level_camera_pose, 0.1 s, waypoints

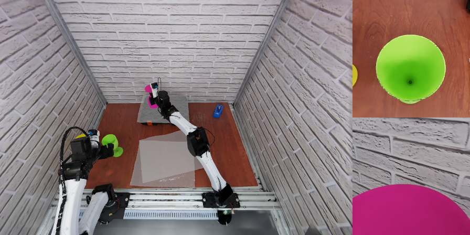R -165 620 727, -57 3 82, 82 1 57, 13. L -390 678 341, -11 68 72, 99 -1 15, 94. Camera 891, 1 78 63, 100 -1 0
R459655432443503582582501557013 L403670335489568572599499515094

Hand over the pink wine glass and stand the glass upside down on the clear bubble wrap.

R459659432443508582582500557000 L403669335488567573599500515094
